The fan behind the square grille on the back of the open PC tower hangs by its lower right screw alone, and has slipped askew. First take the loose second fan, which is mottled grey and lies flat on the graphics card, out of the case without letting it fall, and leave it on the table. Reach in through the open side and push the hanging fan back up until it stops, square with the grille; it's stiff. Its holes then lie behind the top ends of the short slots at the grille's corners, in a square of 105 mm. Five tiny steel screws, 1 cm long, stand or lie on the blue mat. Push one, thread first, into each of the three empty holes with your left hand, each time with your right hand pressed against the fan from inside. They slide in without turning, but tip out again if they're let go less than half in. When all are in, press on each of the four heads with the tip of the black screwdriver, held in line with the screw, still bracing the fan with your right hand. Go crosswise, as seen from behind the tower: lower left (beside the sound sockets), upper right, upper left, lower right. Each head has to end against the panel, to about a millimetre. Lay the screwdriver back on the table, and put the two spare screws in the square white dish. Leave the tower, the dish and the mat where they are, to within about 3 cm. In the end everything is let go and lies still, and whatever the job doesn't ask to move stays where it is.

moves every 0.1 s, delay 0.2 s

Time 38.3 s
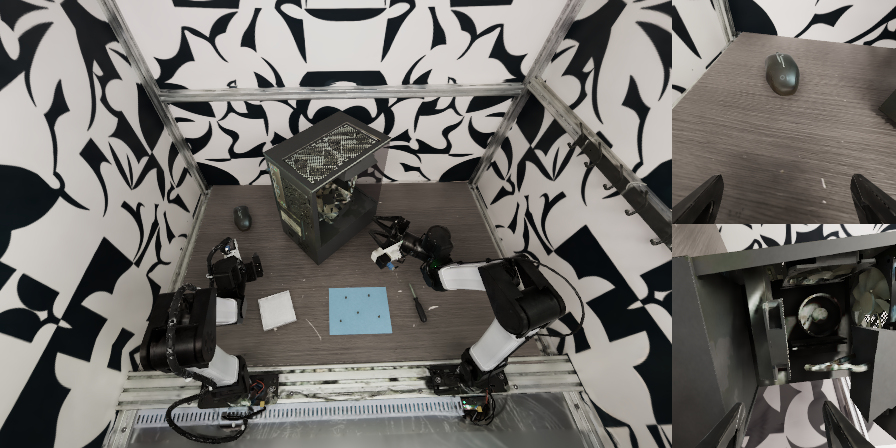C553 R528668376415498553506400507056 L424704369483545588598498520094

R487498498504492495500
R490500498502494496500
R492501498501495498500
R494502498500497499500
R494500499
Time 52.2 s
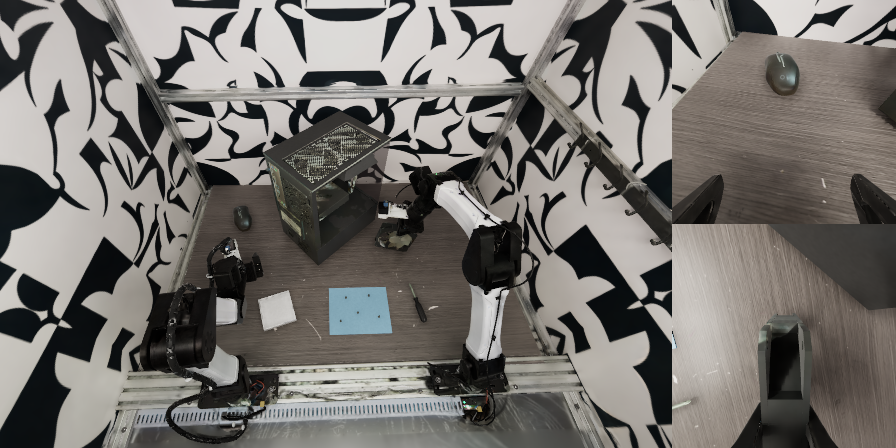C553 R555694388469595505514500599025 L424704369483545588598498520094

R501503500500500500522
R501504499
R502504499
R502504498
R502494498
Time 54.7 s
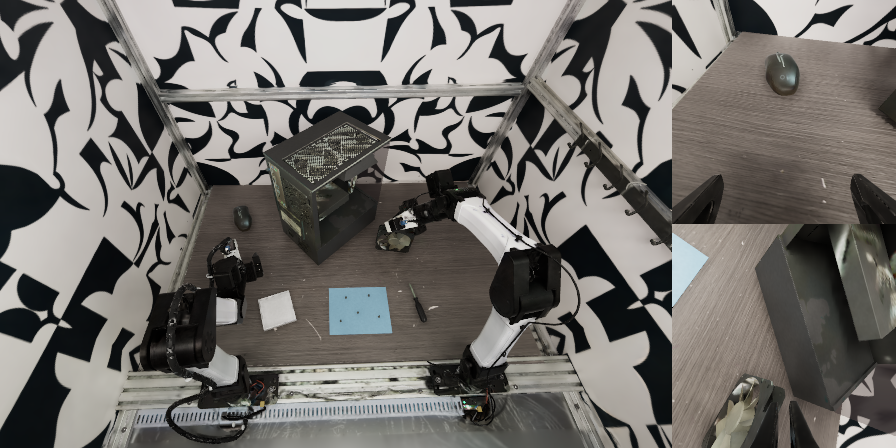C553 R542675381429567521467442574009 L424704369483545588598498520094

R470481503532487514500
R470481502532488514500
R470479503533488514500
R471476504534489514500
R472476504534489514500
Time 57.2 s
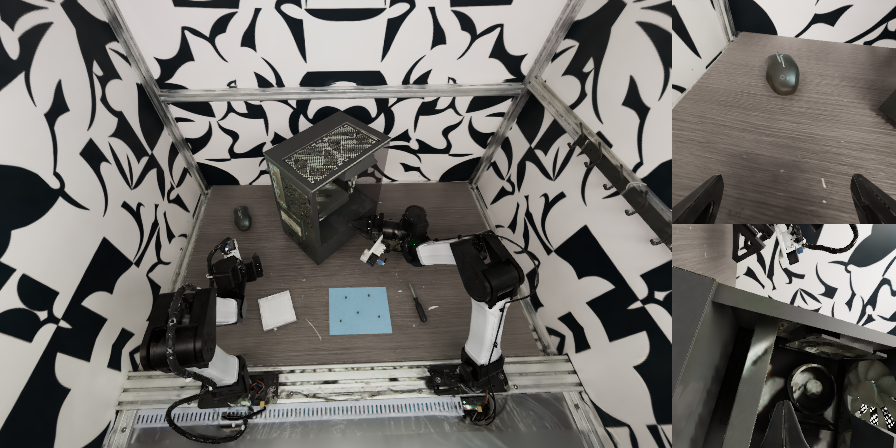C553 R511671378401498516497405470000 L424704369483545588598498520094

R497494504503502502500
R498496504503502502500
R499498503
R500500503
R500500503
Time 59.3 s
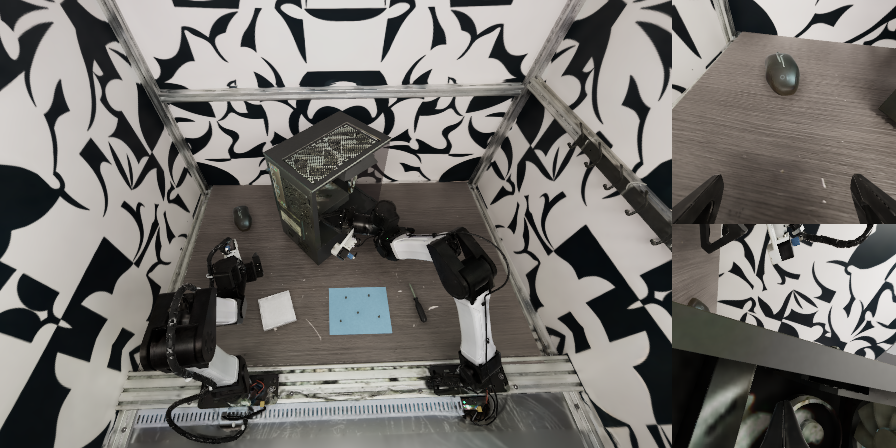C553 R489667382401494515501406466000 L424704369483545588598498520093

R479505506 L525468492509520498491
R483504505 L529465491510523498486
R486504505 L532467489509525498491
R490505505 L534472487508527498486
R492505503 L535474486507527498491
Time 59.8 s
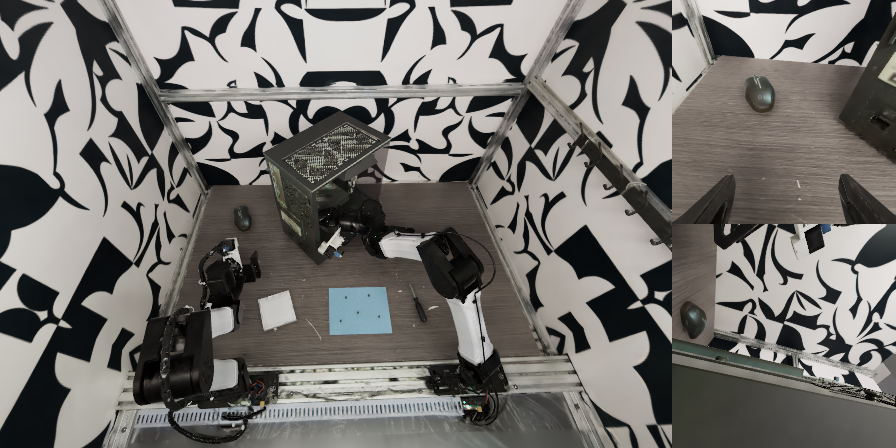C553 R480668384401495516500405467000 L430694367499535594600494504075

R496504502 L536474485508528498487
R498503501 L537473484508528498491
R500501501501500499514 L536472484508528498486
R500501501501500499509 L536471484509528498491
R500500501501500499517 L535468485509528498487
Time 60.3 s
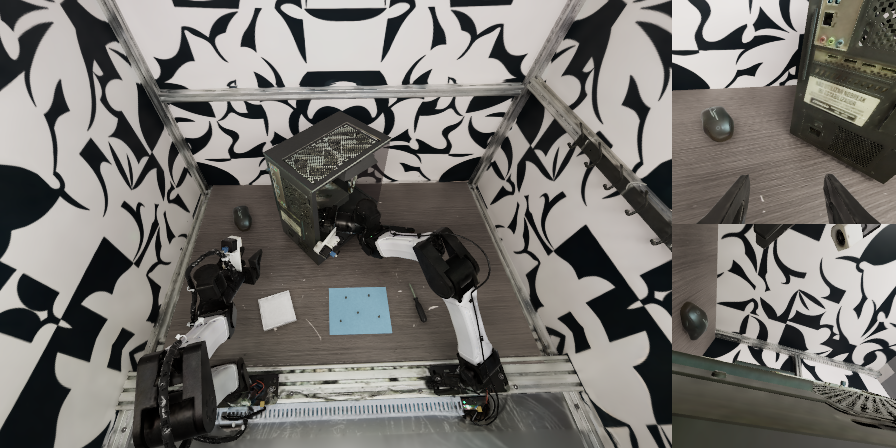C553 R478669384401496517499405468001 L440682363527523594596492474053

R500499501501500499509 L534464486511528498491
R500498501501500499519 L532460487512527498486
R500498501502501499515 L528462488511524499491
R500499501502501498512 L524465489511520499495
R500499501502501499512 L517472492509514499500
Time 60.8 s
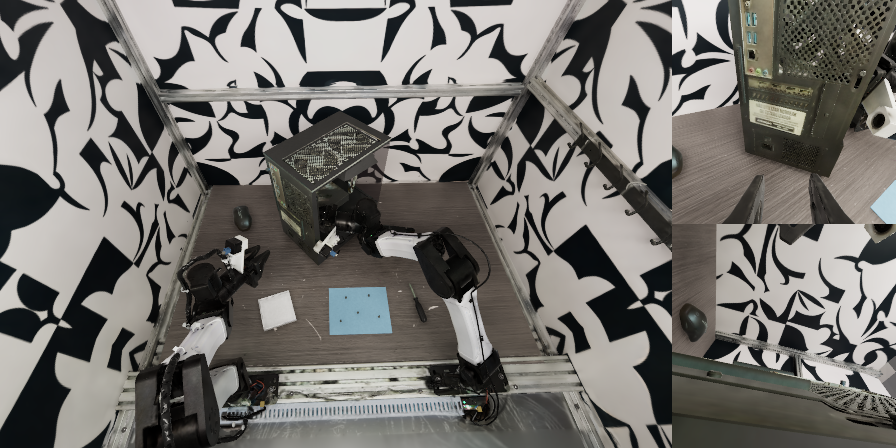C553 R478668384401495516500405469019 L451673358554513583584491447032

R500499501502501499512 L514475493508512499493
R500499501502501498512 L512477494507511499493
R500499501502501499512 L511476495507510500500
R500499501502501499512 L510477496507510500500
R500499501502501499512 L509480497506509500500
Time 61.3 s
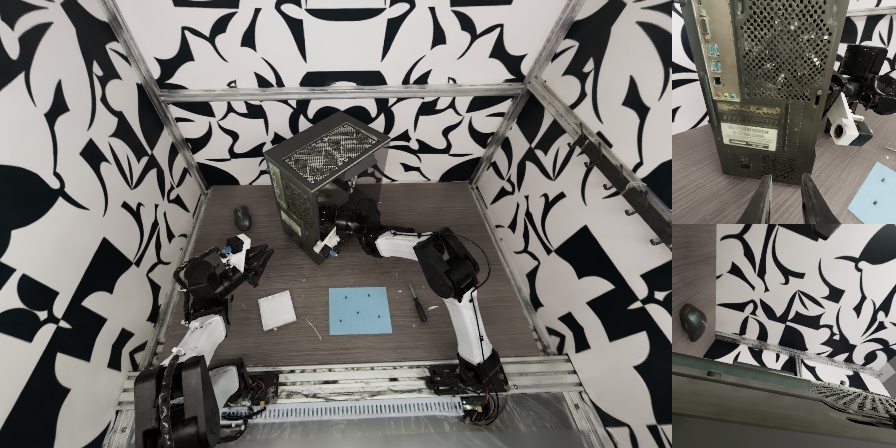C553 R478668384401495516500405469019 L456667355566507575575494434023

R500499501502501499512 L509481497506508500500
R501499501502501499512 L509483497505508500500
R500500501502501499512 L508484497504507500500
R500499501502501499512 L507487498503506500500
R501499501502501499512 L505489499503505500500
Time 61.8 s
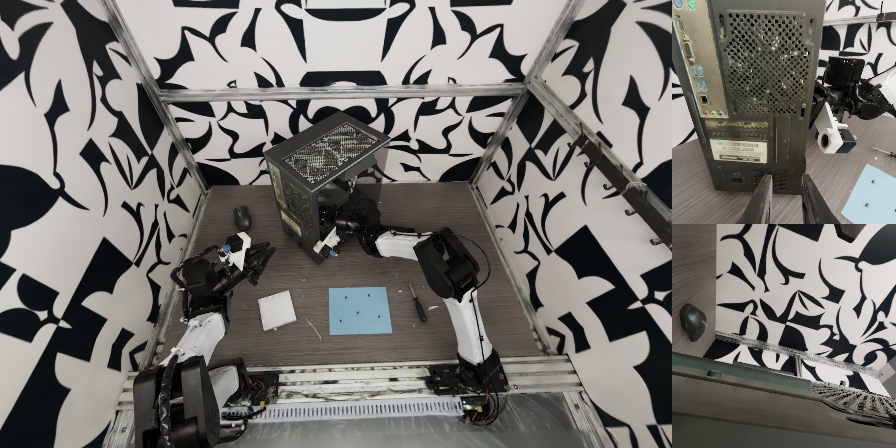C553 R477668384401495516499405469019 L459663354571503570570497429023

R501499501502501499512 L505491499503504500500
R500499501502501499512 L504492500502503500500
R500500501502501499512 L503492500502503500500
R501499501502501499512 L503493500502503500500
R500499501502501499512 L503493500
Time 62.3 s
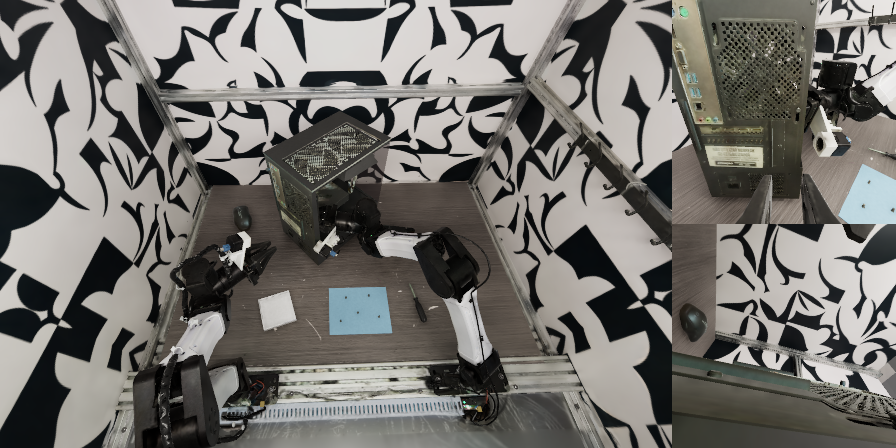C553 R477668384401495516499405469019 L459662354573502568568497427023

R500499501502501499512 L502496500
R500499501502501499512 L501498500
R500499501502501499512
R500499501502501499512
R501499501502501499512
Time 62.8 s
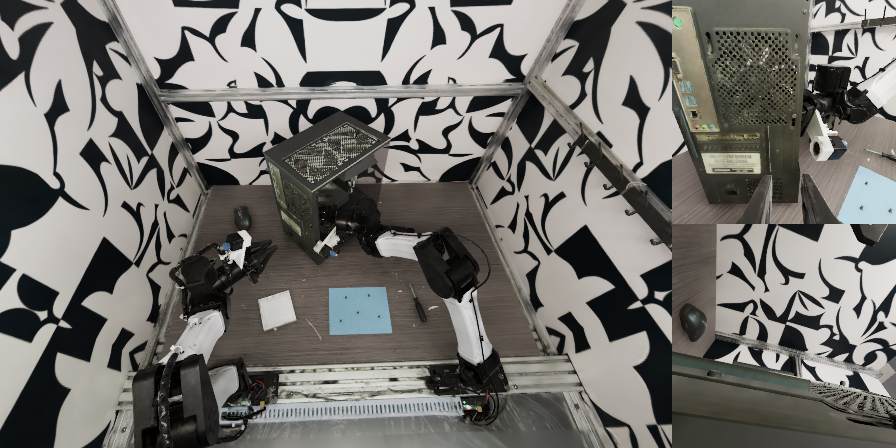C553 R477668384401495516499405469019 L460660354575501566566499425023

R500500502
R499500502
R499501502502501499486
R498502503502501499486
R498502502501501499490
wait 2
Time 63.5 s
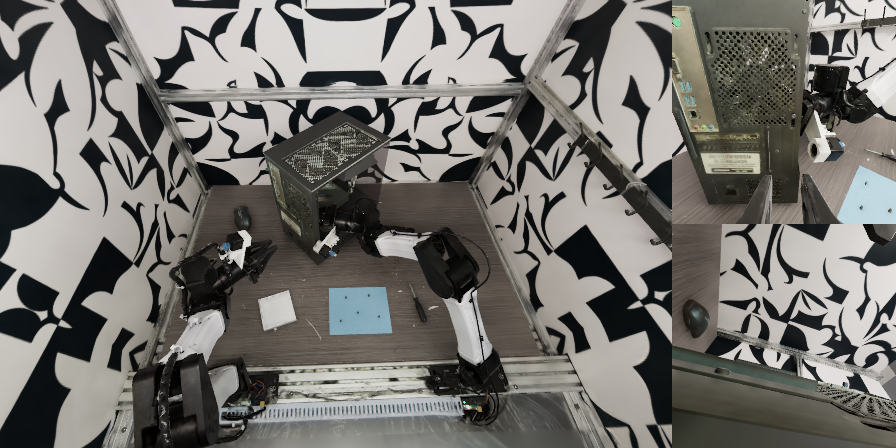C553 R477669385402497517497406467002 L460660354575501566566499425023

R500499498
R500497498498498502511
R500497498498498502511
R500496498499498502524
R501498498498499501518
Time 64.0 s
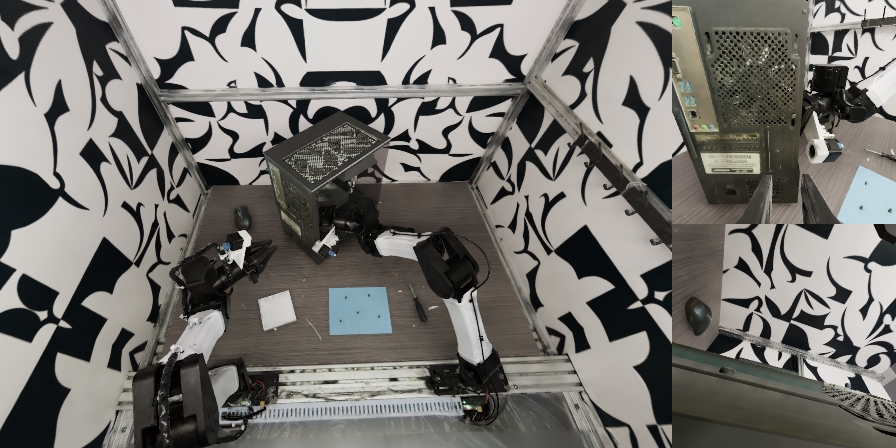C553 R477669386402498518496406466009 L460660354575501566566499425023

R501501499498500500512
R501501499498500500512
R501501499498500500512
R501501499498500500512
R501501499498500500512
R501501499498500500512
hold
R502502499
R503503499498500500489
R504504499498500500489
R512503498499500500492
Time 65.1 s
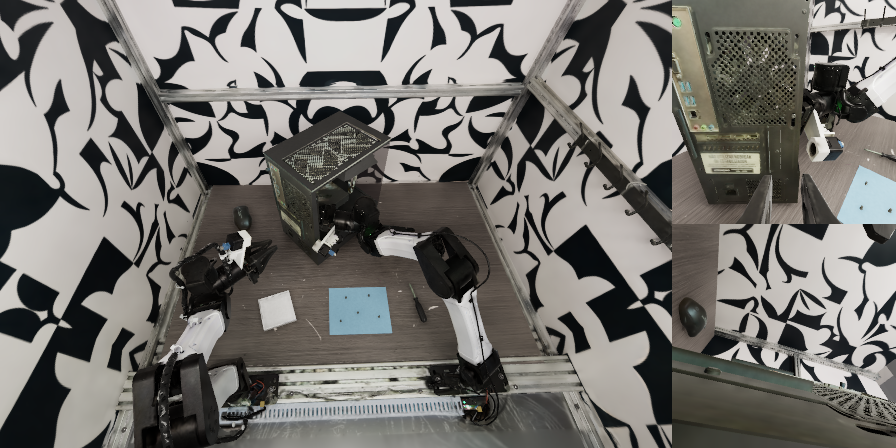C553 R477668385402496517498406466016 L460660354575501566566499425023

R520500498
R533496495504499501500
R544493496504499500500
R539491498504500500500
R539487497505499501500 L507501498500503500500
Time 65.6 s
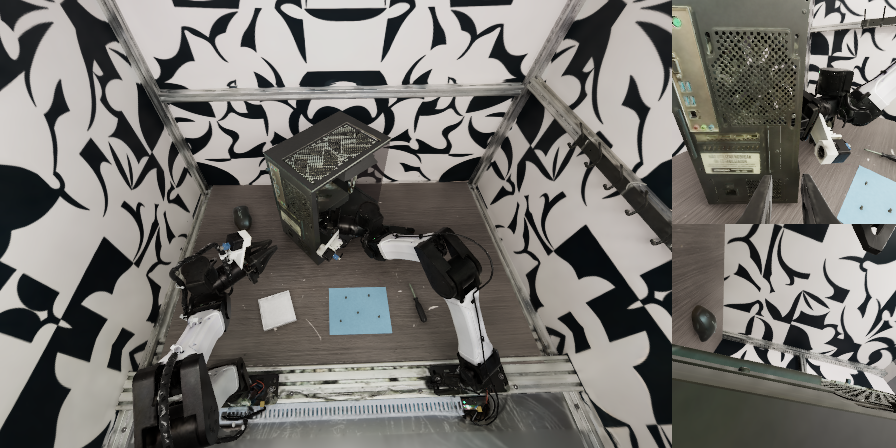C553 R482672383402498517497404472004 L460660354575501566566499425023

R539483492507498502500 L513503496500506500500
R544481488508497502500 L519505494500508500500
R535478492509498503500 L516504495500507500500
R535478491506498501496 L522506491500510500500
R536482488503498499500 L529508489500514500500
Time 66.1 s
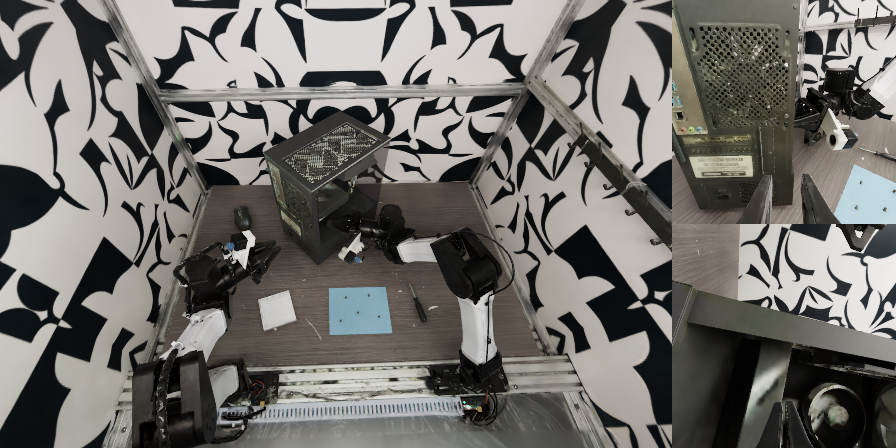C553 R498674382402500519495403475004 L463661353578501563563498422023

R541486485500498497500 L535510486500517500500
R537488488495500495500 L539511484500519500505
R527493488490501492500 L541511482501520500505
R516498488490500492500 L535508484501518500500
R515503487486500489500 L533507485502517500500
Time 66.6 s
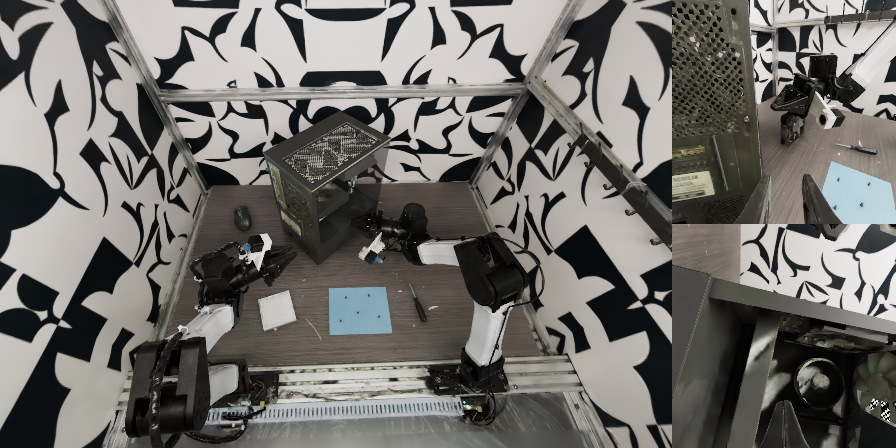C553 R512670380402502521493402479000 L475664350587501548548498413026

R519509487482501487500 L532505486503517500500
R523510486479502485500 L529504487503516500500
R524508486478503485500 L523503488502513500500
R523506487478503485500 L513500491502508500500
R523506488478503484500 L507499493501505500500
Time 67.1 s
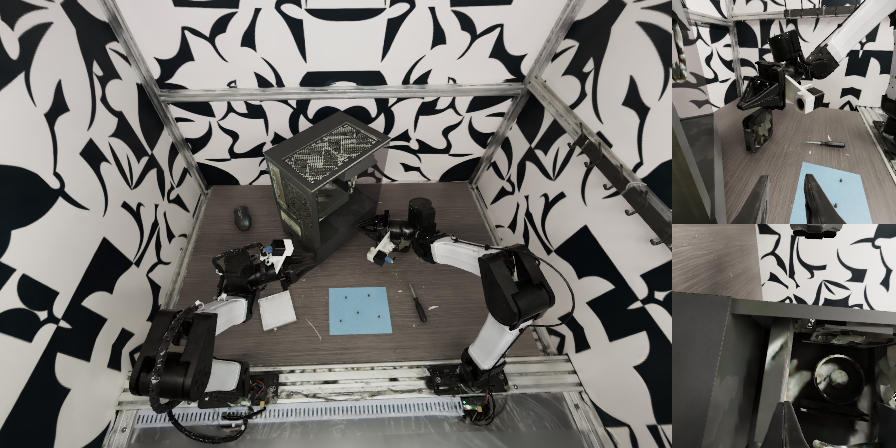C553 R517670375404519521481402501000 L488668346596501529529498404027

R523506486477503484500 L503500495500503500500
R524507484477503484500 L502501495
R523508480477504484514 L502501495
R523509478477505483505 L502501495
R519511475478507482500 L502501496
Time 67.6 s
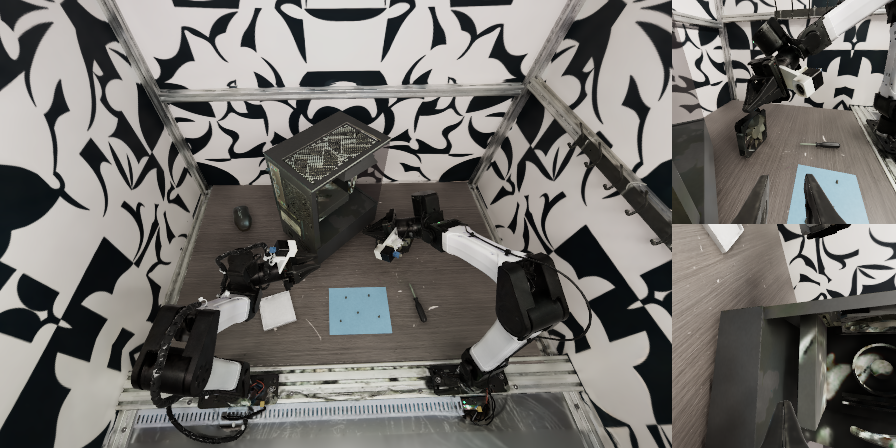C553 R523672372410540517466411530001 L490667345597501526526499403027

R517512473480508482500 L502501497
R512514470481510481507 L501501498
R507516468483511481507
R501519467485512480508
R501523467486514479505
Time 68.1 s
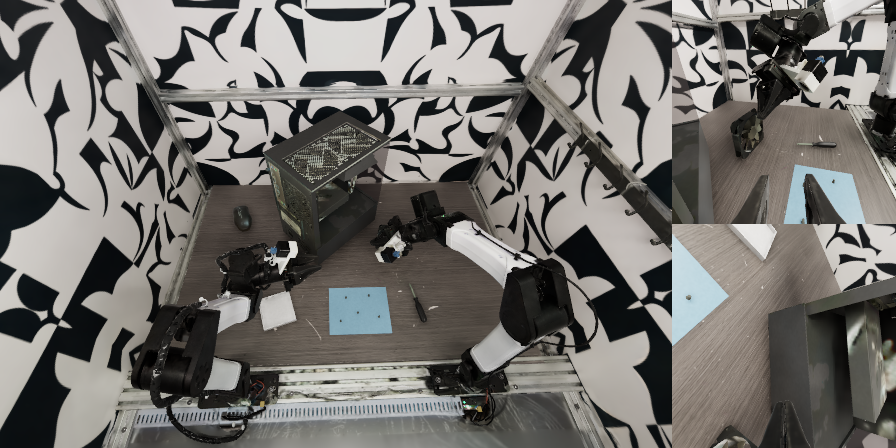C553 R529678365422562513454431556003 L491667344597501524524499403027

R501528466486516478507
R502531466487517477500
R502531467488518477507
R503529469489518477500
R504528470489519477506
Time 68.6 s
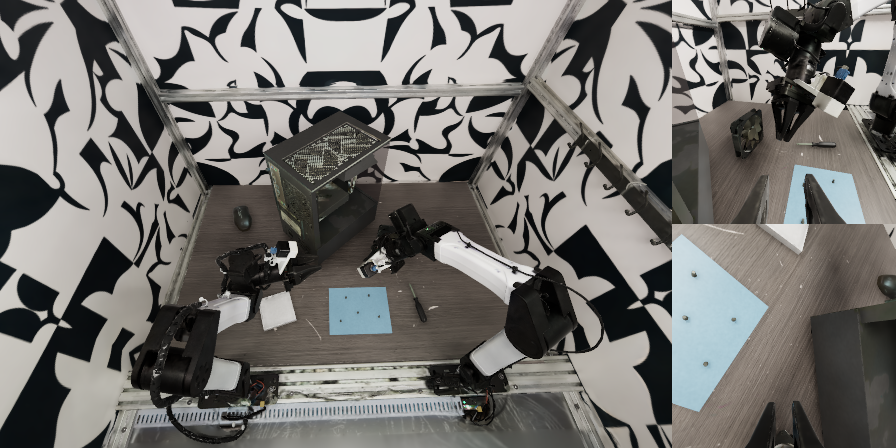C553 R524686352442581512450453573014 L491667344597501524524499403027

R505530470489519477500
R504533470488519476507
R504535471488519475505
R503530474489518477507
R504522478491516480500
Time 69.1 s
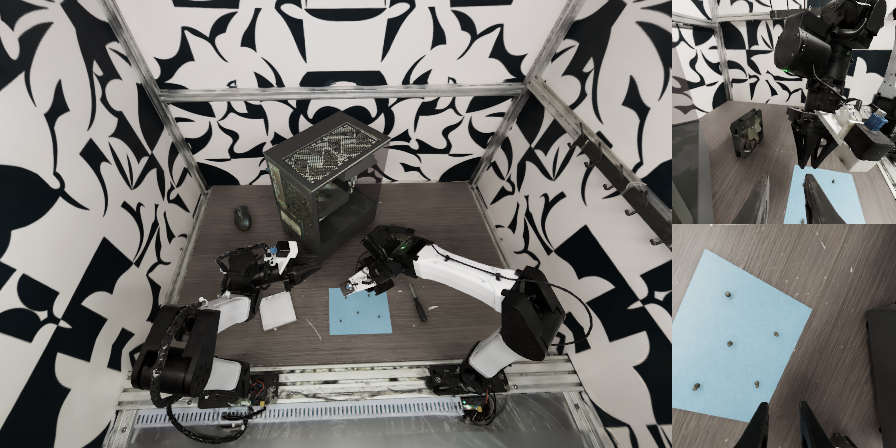C553 R521697340467594510457475587024 L491667344597501524524499403027

R505517481493513483500
R507511487494509487500
R507509488495506488500
R507508488495505489500
R505508487495503490500
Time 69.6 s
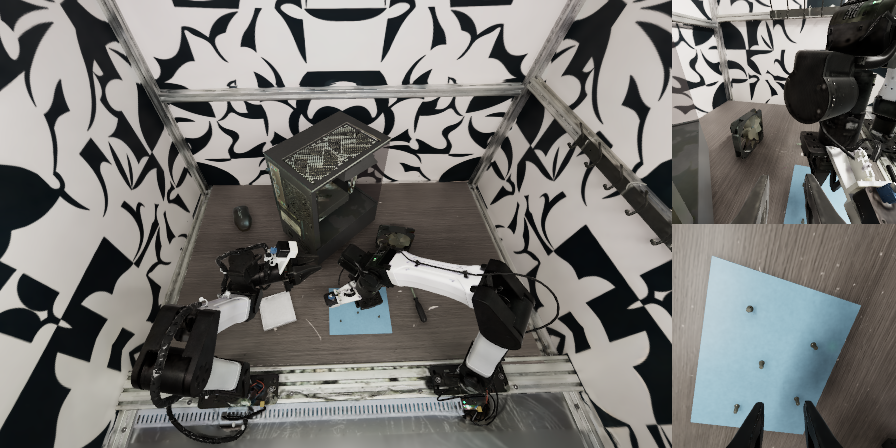C553 R519705333487599506470490595029 L491667344597501524524499403027

R505509487494502490500
R506508489494502491500
R506507489495501491500
R506507488495501491500
R506506488495500492500
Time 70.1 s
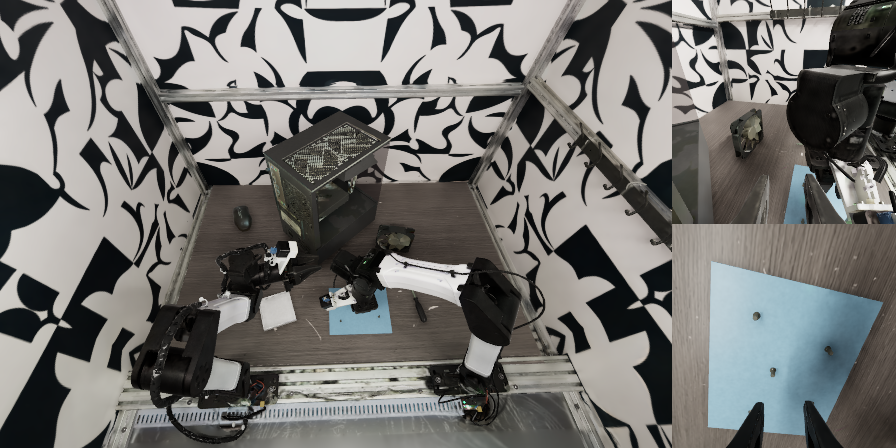C553 R518707330494600504477495597029 L491668344597501524524499403027

R506504491496499493500
R508502494496498494500
R507501495497497495500
R507501495497497495500
R507502495497497495500
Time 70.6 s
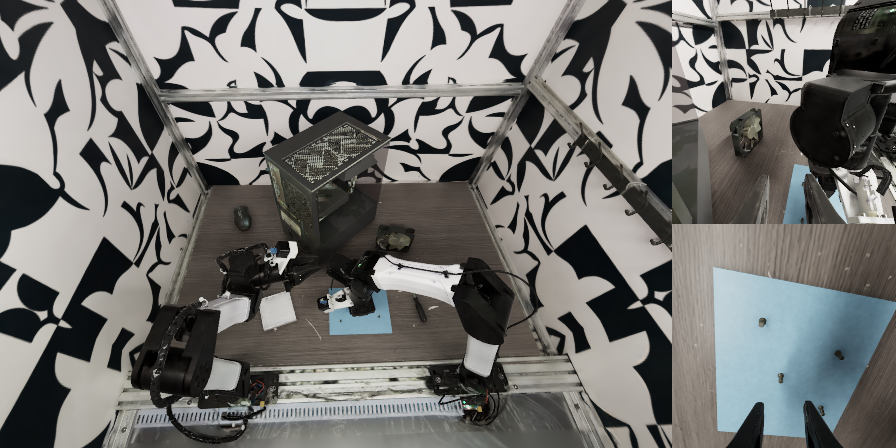C553 R517709328497600502480497598029 L491668344597501524524499403027

R506502495497497496500
R505501496498497497500
R503500497498497498500
hold
hold
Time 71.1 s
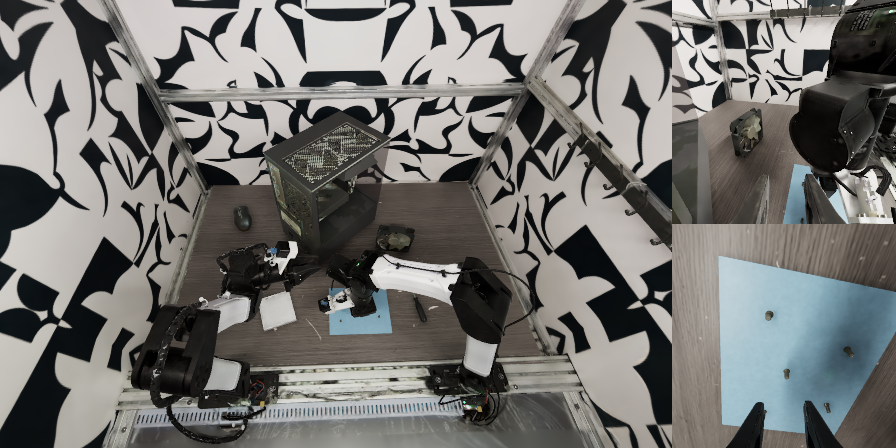C553 R519709327501600500479500598029 L491668344597501524524499403027

hold
hold
R500506501
R500512503500501501500
R501517503
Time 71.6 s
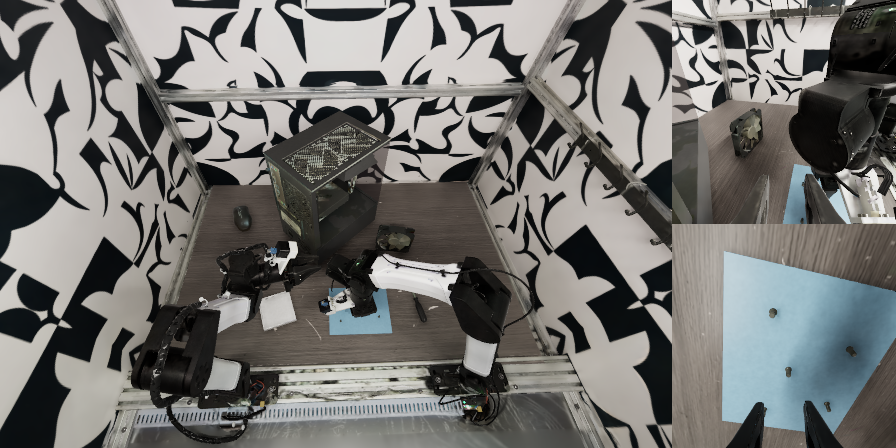C553 R519709327502600499477501597029 L491668344597501524524499403027

R502519503
R503518502
R501514502
R501513502
R502513502
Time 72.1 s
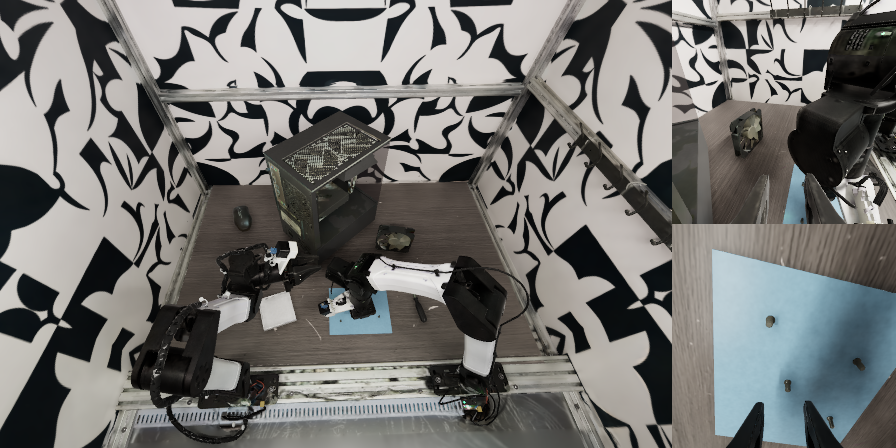C553 R519713327502600499476501597029 L491668344597501524524499403027

R503514501
R504515501
R503512501
R504509501
R503506501
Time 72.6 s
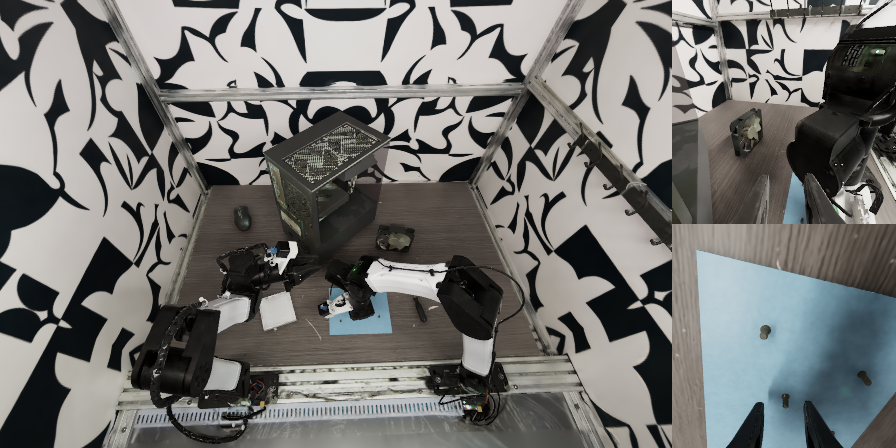C553 R518717328501600500476501597029 L491668344597501524524499403027

R504505501
R505505500
R505505500
R504504500
R502502501
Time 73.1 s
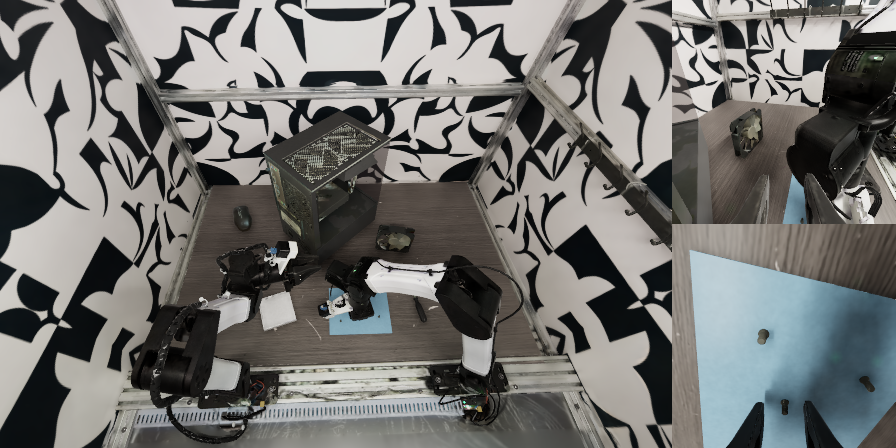C553 R518718328501600500476501597029 L491668344597501524524499403027

hold
hold
hold
hold
hold
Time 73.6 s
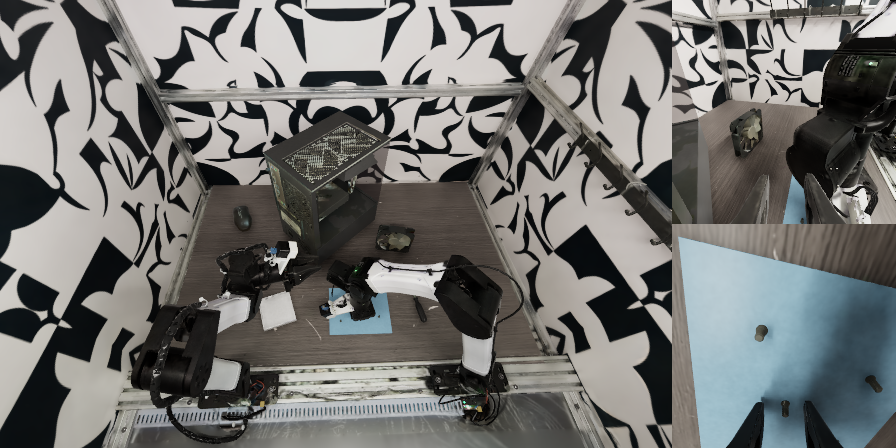C553 R519719328501600500477501597029 L491668344597501524524499403027

R500499500500500501470
R500499500500500500470
R500499500500500500489
hold
hold
hold
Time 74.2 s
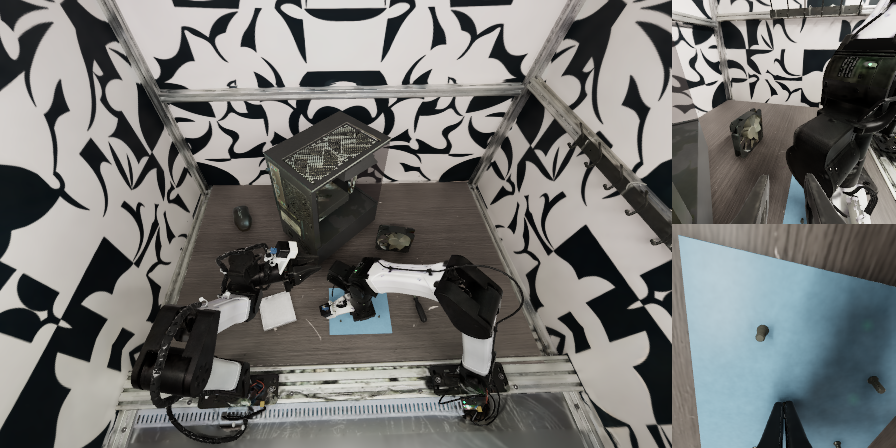C553 R519719328501600499477501597003 L491668344597501524524499403027

R499487500
R499475500
R496459503499500507497
R490447506499500514497
R487447509497499522497
R484454509496499526497
R482464508494497528497
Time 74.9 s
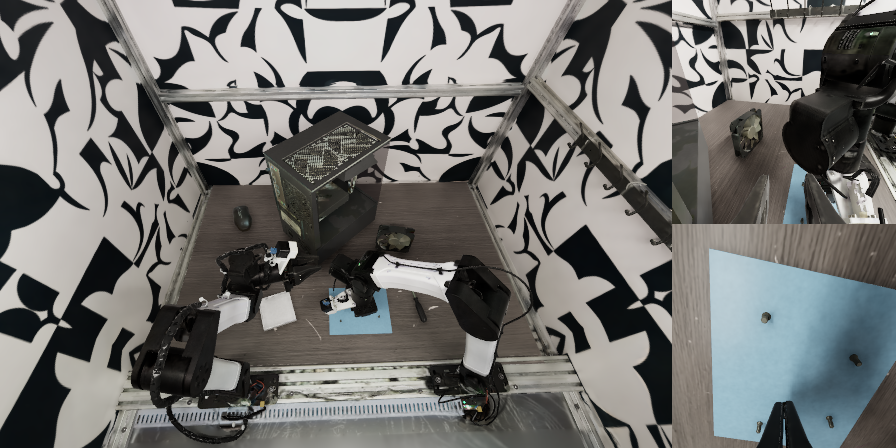C553 R519711329496600497478502598003 L491668344597501524524499403027

R480470506494497529497
R478472505494496530497
R477470505495496531497
R474466506496496533497
R474464507496496534497
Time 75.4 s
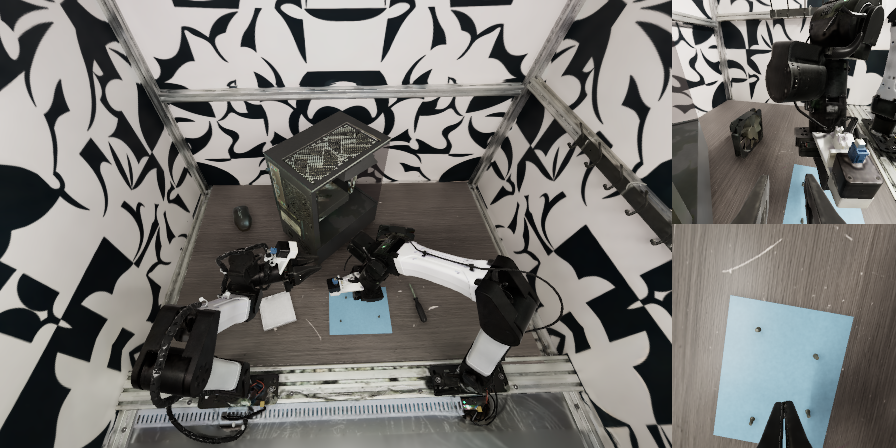C553 R516700333467594490480504598003 L491668344597501524524499403027

R474462507496496535497
R474461508497496535497
R474460508497496535497
R474458508497496535497
R475456508497497536497
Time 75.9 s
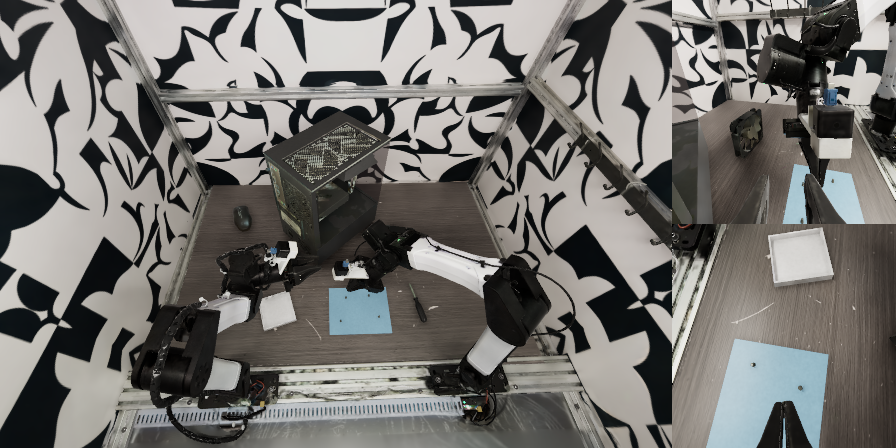C553 R511693336438576483480505598003 L491668344597501524524499403027

R477456508497497536497
R478456508497498535497
R478453509497497536497
R478452510497497536497
R479453510497497536497
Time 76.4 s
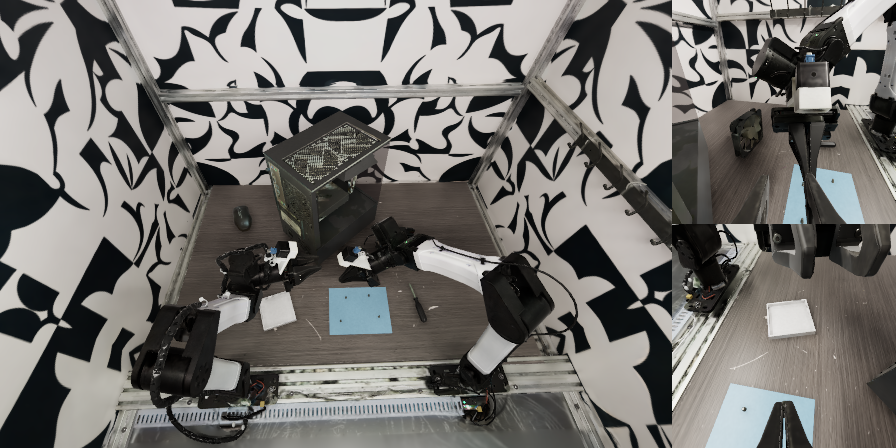C553 R505685340415549479479505598003 L491668344597501524524499403027

R482458510498497532497
R485462509498497529497
R489464507500497524497
R492465505502498521497
R496471502504498515497
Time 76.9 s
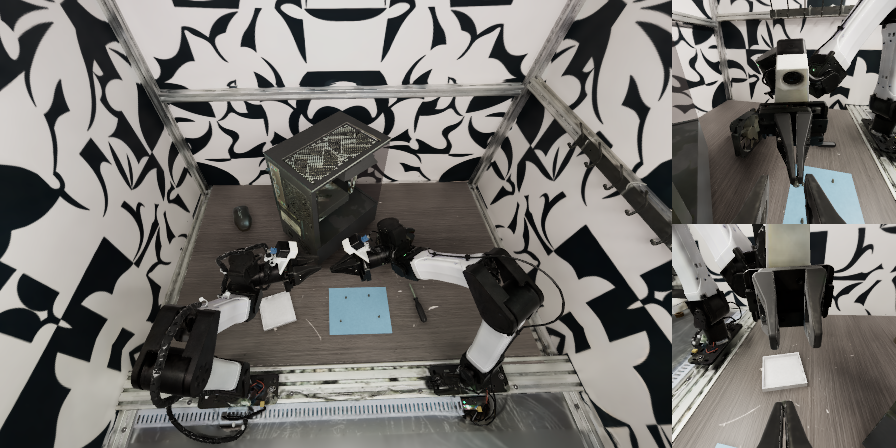C553 R498676344404516478478506597003 L491668344597501524524499403027

R498477500505499510497
R500484499504499507497
R500490499503500504497
R500492499503500503497
R500495500503500503497
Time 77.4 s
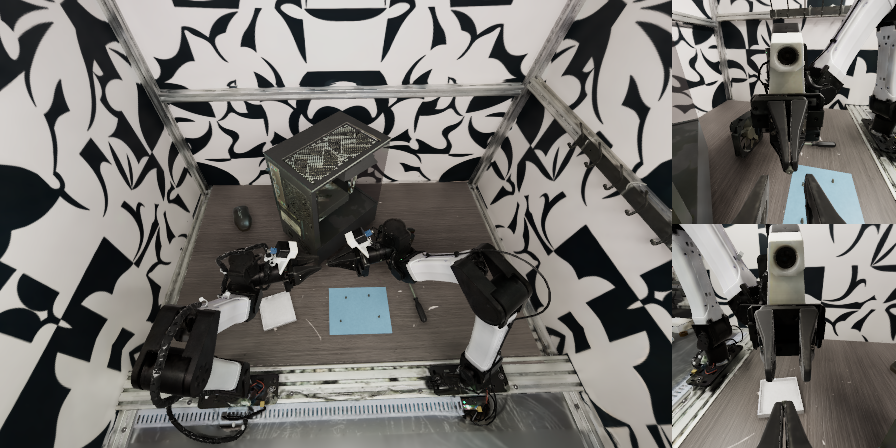C553 R497670345403503476476503597003 L491668344597501524524499403027

R500495500502500502497
R500496500
hold
hold
hold
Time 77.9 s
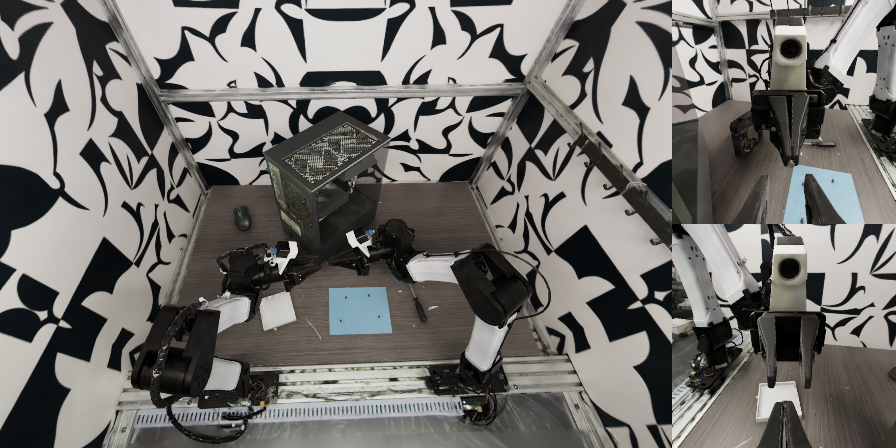C553 R497668345403502476476501597003 L491668344597501524524499403027

hold
L503501500
L507502500
L507502500
L507503502
L506504503
L508505503
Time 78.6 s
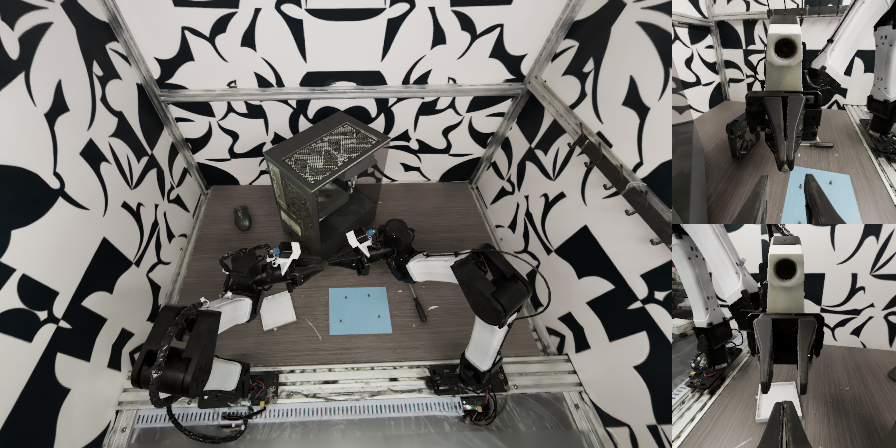C553 R497668345403501476476500597003 L493668343597501523523499403027

L509505504
L507505504
L504503504
L501502504
L501501504
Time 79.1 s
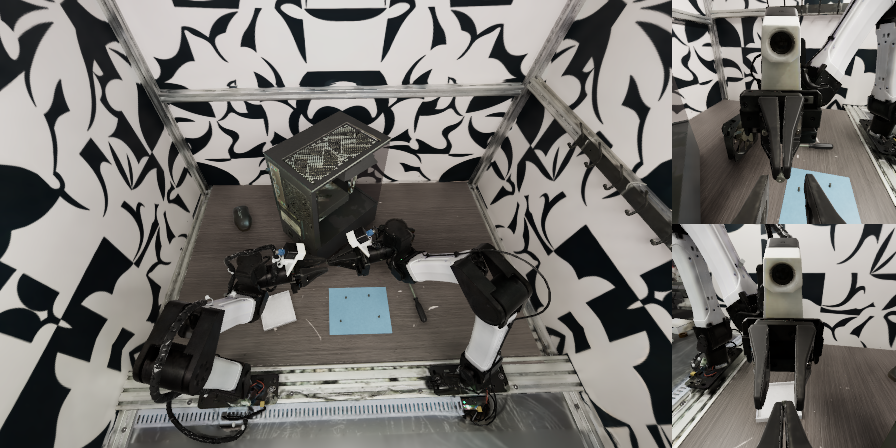C553 R497668345403502476476501597003 L496669343597501522522498403027

L501501503
L501501503
L501501502
hold
hold
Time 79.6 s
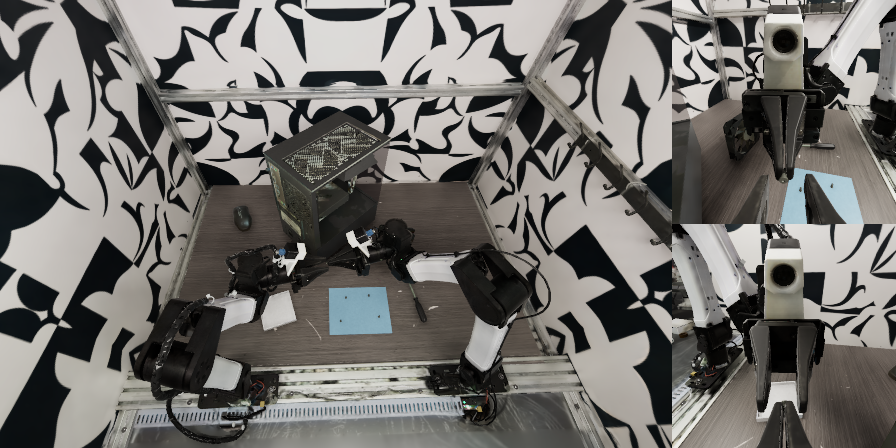C553 R497668345403502476476501597003 L496669344597501523523498403027

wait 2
L501498502
L502497503
L501497503
L501497503
L500497502
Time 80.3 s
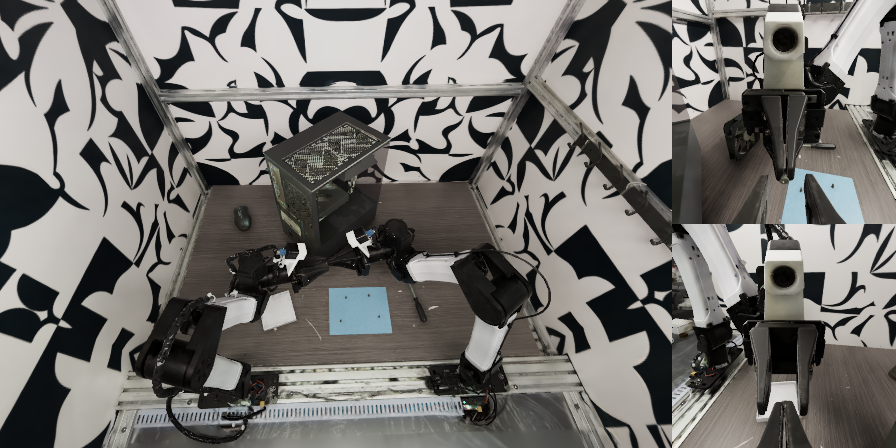C553 R497668345403502476476501597003 L496669344597501523523498403027

L500498502
L500498502
L500498502
hold
hold
hold
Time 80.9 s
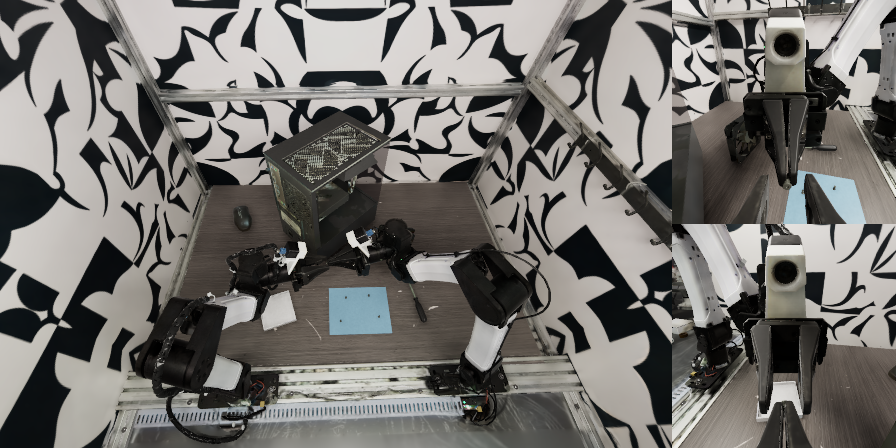C553 R497668345403502476476501597003 L496669344597501523523499403027

hold
hold
hold
L500499500501500500473
L500499500501500500473
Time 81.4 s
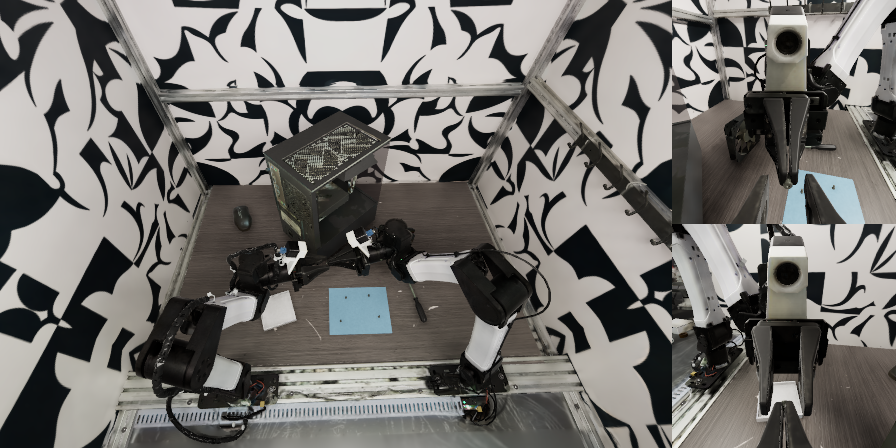C553 R497668345403502476476501597003 L496669344597501523523498403027

L500499500501500500489
hold
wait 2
R500500499501500501514
R500500499501500501511
R500500499501500501508
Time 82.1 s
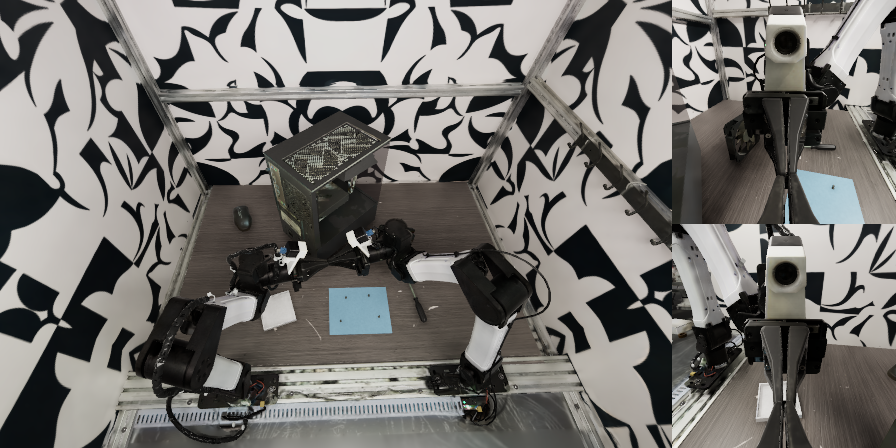C553 R497668345403502476476501597004 L496669344597501523523498403005

hold
hold
hold
R508502502
R515501504
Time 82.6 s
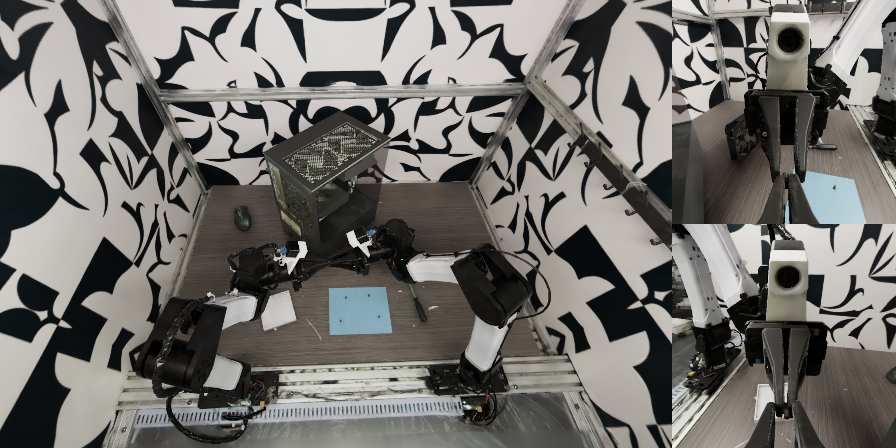C553 R497668345403501476476499597014 L496669344597501523523499403005

R522498517499504499500
R526492527499507500500
R520490524500506500500
R513487528500508500493 L495495503500497500496
R506484532500510500493 L491491506500493500496
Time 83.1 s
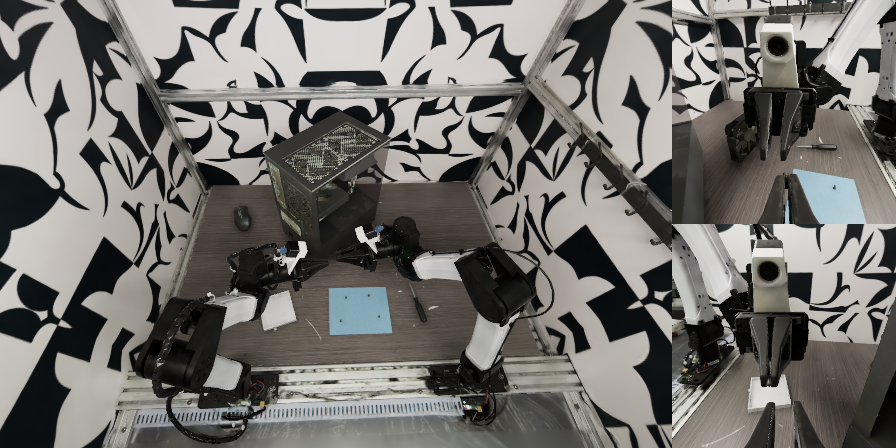C553 R503669351401501483483500599014 L496669344597501523523499403005

R504481540501513501500 L489488507500491500496
R497481546500515501496 L484487512499487500496
R490484549499516500500 L480488515497484500496
R485489547498515499500 L478489517496482500496
R476499540496511499500 L476484520496480500496
